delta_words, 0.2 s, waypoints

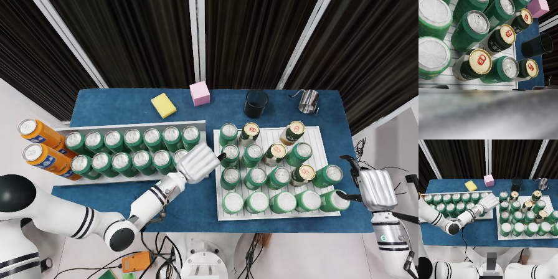R 401 662 151, -52 73 45, -1 -53 85, 101, tips -29 69 141, -34 155 141, -42 84 99, -60 84 95, -65 80 62. L -4 671 191, 24 96 13, 82 -27 50, 95, tips 20 70 141, 30 153 142, 34 83 89, 46 79 72, 62 74 65. Camera 861, 0 93 38, 100 0 0

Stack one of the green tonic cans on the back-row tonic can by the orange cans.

L right 7 down 1 near 1 tipaway 1 close 3t500500500i500500500
